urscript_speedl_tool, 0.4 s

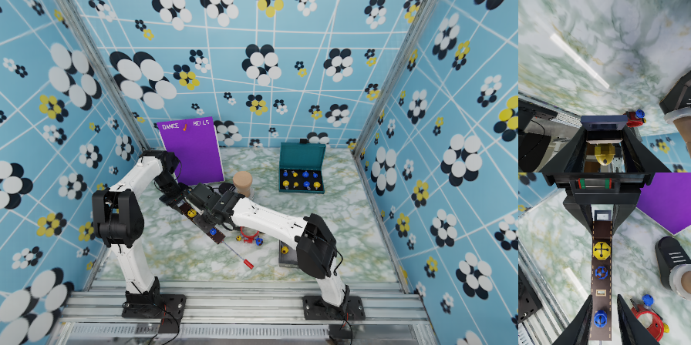R -193 713 363, -44 84 31, 61 3 79, 32. L -296 765 435, 28 93 -24, 62 2 78, 40. Camera 880, 0 78 63, 100 0 0

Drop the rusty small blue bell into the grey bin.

speedl(in_tool([0.000, -0.001, 0.001, 0.00, 0.01, 0.00]), a=5) # right
rq_move(169) # right
speedl(in_tool([0.000, 0.000, 0.000, 0.00, 0.00, 0.00]), a=5) # left
rq_move(255) # left
